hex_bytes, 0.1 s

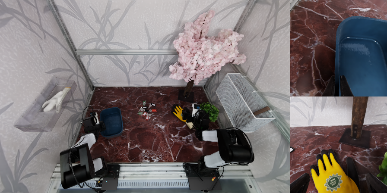R 337 787 505, -13 34 93, 99 8 11, 88. L -335 834 422, -6 71 70, 95 -17 25, 5. Camera 894, 0 77 64, 100 0 0

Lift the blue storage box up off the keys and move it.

8008008008008008000007FE8027FB800800800FFF
